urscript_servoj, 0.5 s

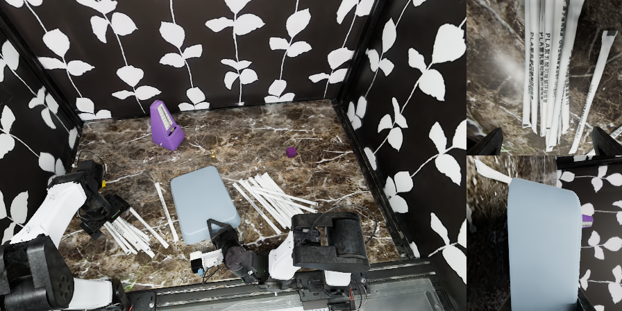R joints 80 101 22 61 45 -74, 181 26 89, 82 52 -23, 24 7 97, 41. L joints 7 83 56 -63 -1 -42, 228 330 81, -1 0 -100, 74 -68 -1, 83. Camera -117 -30 879, 57 -3 -82, -10 -99 -3
servoj([1.3943, 1.7595, 0.3789, 1.0704, 0.7905, -1.2868]) # right
rq_move(141) # right
servoj([0.1252, 1.4420, 0.9695, -1.1063, -0.0164, -0.7281]) # left
rq_move(25) # left

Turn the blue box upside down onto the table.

servoj([1.3534, 1.6912, 0.4282, 0.7869, 0.7327, -1.1658]) # right
rq_move(30) # right
servoj([0.1252, 1.4420, 0.9695, -1.1037, -0.0164, -0.7281]) # left
rq_move(22) # left
